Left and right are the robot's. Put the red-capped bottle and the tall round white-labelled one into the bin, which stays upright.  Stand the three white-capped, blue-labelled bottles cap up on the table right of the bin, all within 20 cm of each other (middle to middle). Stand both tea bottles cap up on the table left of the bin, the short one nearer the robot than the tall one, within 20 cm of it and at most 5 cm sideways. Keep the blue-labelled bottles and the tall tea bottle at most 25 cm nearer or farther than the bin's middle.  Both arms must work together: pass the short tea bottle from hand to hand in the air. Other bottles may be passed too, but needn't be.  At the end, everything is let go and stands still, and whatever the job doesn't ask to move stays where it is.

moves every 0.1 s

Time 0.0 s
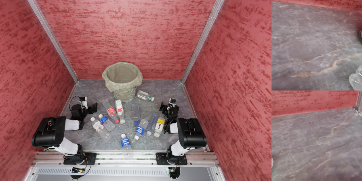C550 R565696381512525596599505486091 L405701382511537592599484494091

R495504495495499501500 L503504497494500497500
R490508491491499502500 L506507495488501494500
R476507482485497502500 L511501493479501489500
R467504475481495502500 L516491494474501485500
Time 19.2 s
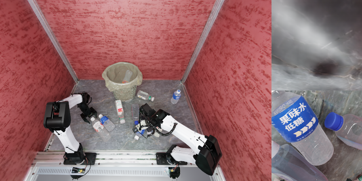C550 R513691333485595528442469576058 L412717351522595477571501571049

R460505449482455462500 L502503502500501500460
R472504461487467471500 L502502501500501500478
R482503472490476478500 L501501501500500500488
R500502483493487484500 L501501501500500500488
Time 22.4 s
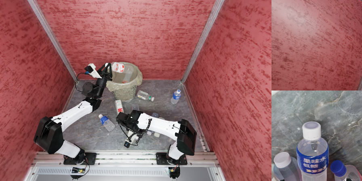C550 R500692320508599513412501547058 L456606392528452583578461451030

L492469490513493505490
L490468488512495501490
L490466486512497499490
L490466486511497497490
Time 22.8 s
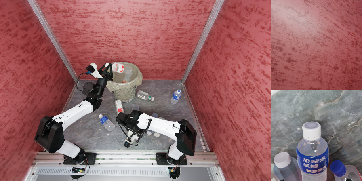C550 R500692320508599513412500547058 L456606393528452583582466453030

L490466486511498497490
L490469487510498497490
L491476488508499497490
L493482490506499497490
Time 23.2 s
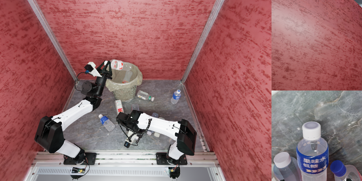C550 R500692320508599513412500547058 L455601391527447580582469452030

L494487492504500498490
L496491494
L498495497
hold
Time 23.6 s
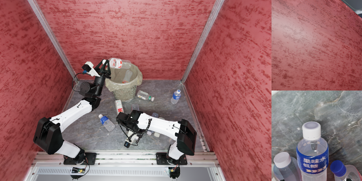C550 R500692320508599513412500547058 L454597389526443578581469451030

L501503502
L501504502
L501504502
L501504502
L501504502
L501504502
L501504502
L501504502
L501503502
R497510497 L506516513491500504490
R495519496501500502500 L511529523483500507490
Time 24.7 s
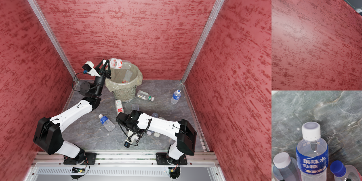C550 R500693320508599513412500547058 L455599390527446580582469452030

R495539492501499502500 L519544538472500511490
R494552490 L524554548465500514490
R493554495501500503500 L528569555458499518490
R490550501502500504500 L529587559453498521490
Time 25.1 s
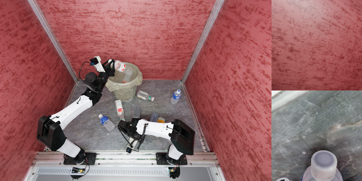C550 R502709316511599512411504545058 L461607402532474591585465460030

R490537505502501504500 L527599556450498524490
R493527504501501504500 L524603550450498526490
R493514504501501504500 L520601543454499526490
R495507502501501503500 L517597537457500525490
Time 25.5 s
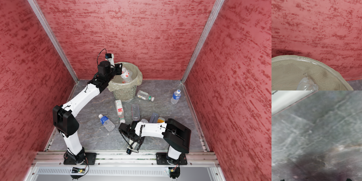C550 R501717317509599513411502545058 L470629420533521592592469474030

R496503501 L514590531464500521490
R498502500 L512583528470501518490
R500502500 L509575521478501515490
R501502499 L507565519484501512490
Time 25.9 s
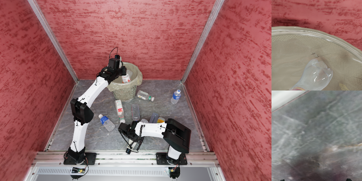C550 R500717317507599514411500545058 L475650430529549582595476481030

R501502499499501499460 L503554511488500509490
R501502499499501499460 L501542508492500507490
R501501500500501500477 L499528504495500505490
R500500500500501500487 L499516504498499504490
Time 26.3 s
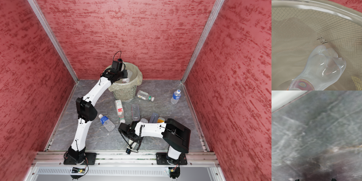C550 R500718317508599514411501545028 L475660431528557577596478482030

R500500499500501500487 L499511504499499503490
R500500500500500500487 L499511505
R502491499499500499490 L499512505
R504483498 L500512505
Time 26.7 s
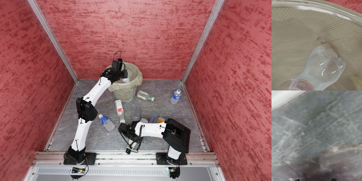C550 R501718317508599514411501545028 L476660432528557577596478482030

R504468498 L499512504499499503530
R500454500 L498507503500499502530
R498437515505507512490 L498502501500499501519
R502430527509515521490
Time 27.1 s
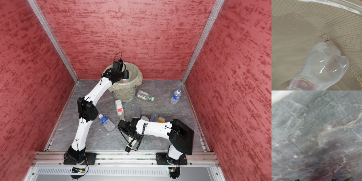C550 R501707319505599515413497549028 L476663432526559577596480482058

R511427546513526535490 L499491500502500499500
R512426560515534547490 L499482499504500498500
R516431567515537554490 L498473498506500497500
R518438567515537557490 L498463497508500496500
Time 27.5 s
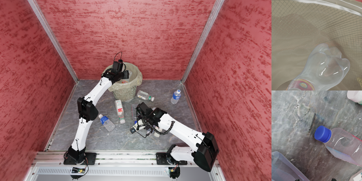C550 R511687338474591532449459575028 L475663432526558577596480482058

R521442565514534557490 L497454495510500495500
R522440565515532559490 L496445493511500494500
R526435565516529561490 L495436491513500493500
R529431564518526562490 L494432490514500492500
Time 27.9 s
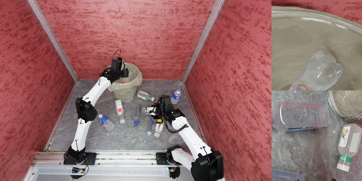C550 R526678358453569555514444582029 L475655432527553580596479481058

R532429560517521563490 L485436474508495493500
R534427557518517564490 L475444457500489494500
R536439552515511560490 L468456433492484494500
R538450546513506556490 L465467416486481494500
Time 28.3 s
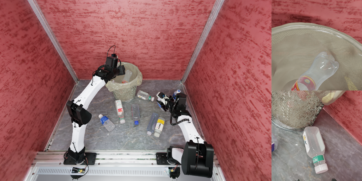C550 R542671376444536574567468567029 L467641420520553582597476491058

R531468534511501543490 L469489405481481493529
R523483525511499531490 L471505405479479492529
R507499510505497520490 L470528410476477493515
R499512501499496513490 L469542416474475494500
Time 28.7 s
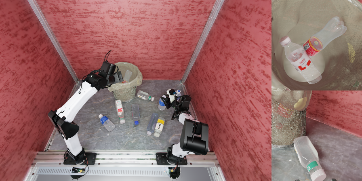C550 R550679384440522577579499562029 L461641392511566574594470514087

R495502497501496507490 L470554421473474496500
R497490499505497503490 L470559424474473497500
R498481501508497500490 L470562426475473499500
R499479502510497499490 L470562427476473500500
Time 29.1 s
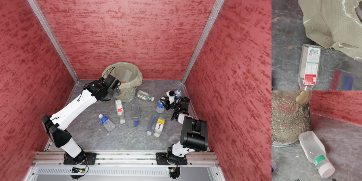C550 R550683383438522575578508562029 L455660370498584555588475542087

R499480501510497498490 L471561429477473502500
R500481502509498498490 L472562430477473503500
R500483502508498498490 L473558436479476505500
R500486502507499498490 L475553440480479506500
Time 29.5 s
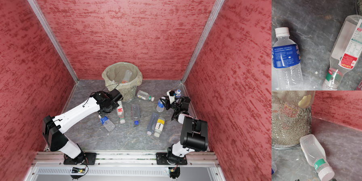C550 R549680383437519575577505564029 L450679353484593534576490564087

R500488501505499499490 L479538452484485505500
R500491501504500499490 L482527460488489505500
R500494501 L485514471491493503500
R501495501 L488507477493495503500
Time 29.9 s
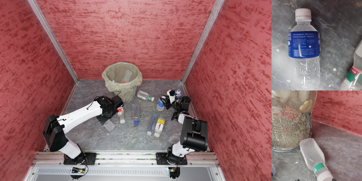C550 R549678384436517575576502565029 L448688346479595524570497571087

R500497501 L489502482495497502500
L489501483495497503500
L489501483495498503500
L489501483495498503500
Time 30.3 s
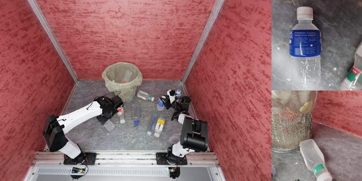C550 R549678384436516575576501565029 L447688345479595523569497573087

L490501484495499503500
L492501488496499503500
L495501493497500502500
L497501496
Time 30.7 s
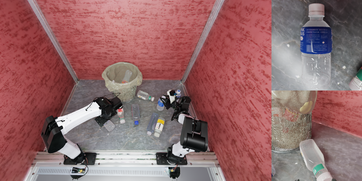C550 R549678384436517575577501564029 L445688341477595520568501573087

L499501499
hold
hold
hold
R501505500 L500511506502501499500
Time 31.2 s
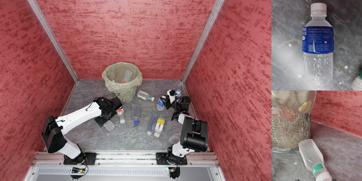C550 R550678384437517576577501564029 L445688341477595519568502573087

R501510501501500499490 L500522511503501498500
R500516501 L496542517503501498500
R500524500499499500490 L495554524504501497500
R500528498497500501490 L495559524504500497500
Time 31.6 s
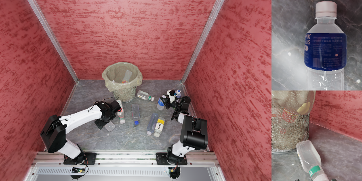C550 R550679385437515576577499564029 L441701341476595517568504573087

R499527495496500501490 L499559523504501497500
R498521495497499501490 L503547519504501497500
R498517496497499501490 L503535516503501498500
R498516496497499501490 L505519514503501498500
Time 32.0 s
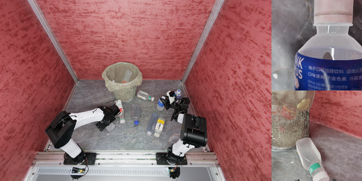C550 R550681385437515576577498564029 L439715343476595517568504573087

R498515495496500501490 L504510512503501498500
R498515495496500501529 L503506509
R498516495496500501529 L500505507
R499514496496500501520 L500505506
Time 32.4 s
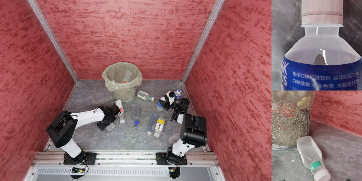C550 R550683384437516576577500564056 L440716345478595519569501573087

R499511498497500501500 L499505505
R505504488498499501500 L499504504500500501460
R510500478498497501500 L499504502500500501460
R521494465498498501500 L499502502500500501480
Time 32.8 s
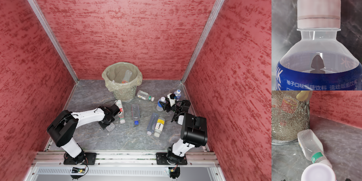C550 R553686381438518576578503563056 L440717345477595519569501573057

R527486456499497501500 L500501502500500500491
R513483457492495506506 L500501502500500500491
R496487462483491513506 L500501502500500500491
R472485473470488520500 L498490499499500501490
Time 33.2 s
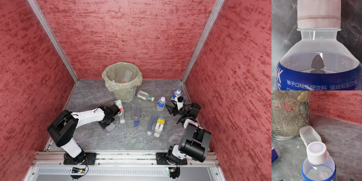C550 R560680371437520575578510562061 L440717346477595519569501573057

R461477482461487524500 L496480497498500502490
R446468488450487525500 L504460501501505500490
R434465487441486526500 L512441507504510497490
R433464492441487521500 L542429522515529489490
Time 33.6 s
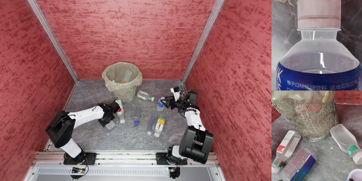C550 R545667372423532554563544564062 L442708348480595522572499569057

R437466498442489517500 L567425533525545483490
R451474498455492511500 L585433535531558484490
R466481497468495506500 L595438537535564485490
R482491491478498504500 L600439537540566487490
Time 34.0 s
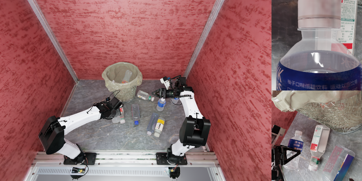C550 R530658376415542532553569550062 L462694358509588547595479521057

R492495491486500503500 L602434536546567487490
R497498490490501502500 L599436532549564490490
R497497491493500502500 L595442526550561493490
R497496492495499502500 L583454520546553496490
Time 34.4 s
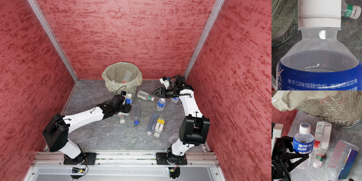C550 R530658375415544529553573543062 L485686369545567559588480456057

R497495493496499502500 L573457516543545496490
R497494495 L553467508531534497490
R497495497 L538476503520524499490
R498496498 L527471500514516496490
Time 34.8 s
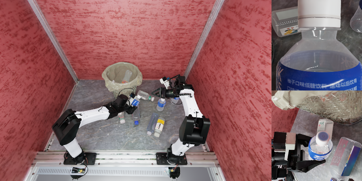C550 R529657374415545528553575541062 L495690372557561555570498429057

R498498499 L522466501511510493490
R498497500 L519464501509507491490
R499498500 L519464501508505490490
R499498500 L518464502508505490490
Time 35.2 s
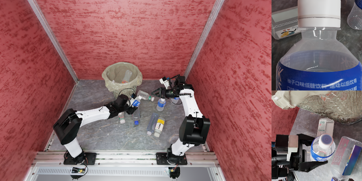C550 R529657373415545527552575541062 L496690371558561553567500426057

L518464502508504490490
L516466502507504491490
L512473500506503492490
L507482499504502495490
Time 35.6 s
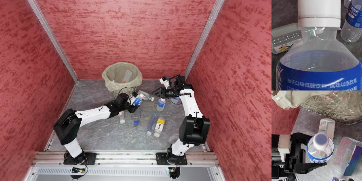C550 R529657373414544527552575541062 L500684372564554554565500424057

L502488499502500497490
L500492499
L499494499
L499497500
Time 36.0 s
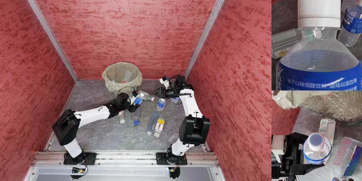C550 R529657373414544527551575541062 L501681372565552555564500423057

hold
L499502501
L499502501
L498502501
L499502501
L499502500
L499502500
L499502500
L499502500
hold
R493502507502500499500
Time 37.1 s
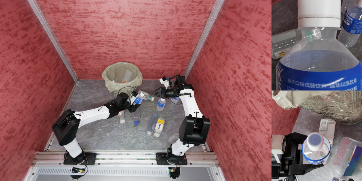C550 R529657373414544527551575542062 L501681372565552555564500424057

R485504513504501498500
R469512519504500498500
R458521523502501498500
R459527522500503498500
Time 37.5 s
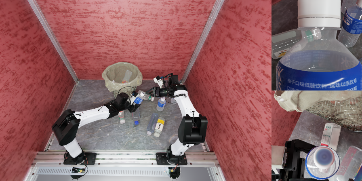C550 R517659376413542524549573548062 L501681372565552555564500424057

R464527523499505498500
R476524520499506498500
R483520516498506498500
R493514511499506498500
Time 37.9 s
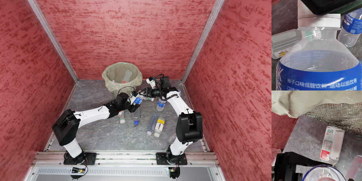C550 R507664380413542524549574547062 L501681372565552555564500424057

R499511508499506498500
R502510506499505498500
R503510504499504498500
R502509503499504498500
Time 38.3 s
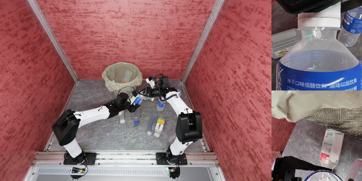C550 R507664381413542526549573547062 L501681372565552555564500424057

R502510503498504497500
R502508502499503498460
R501504501500502498460
R500502500500501499472
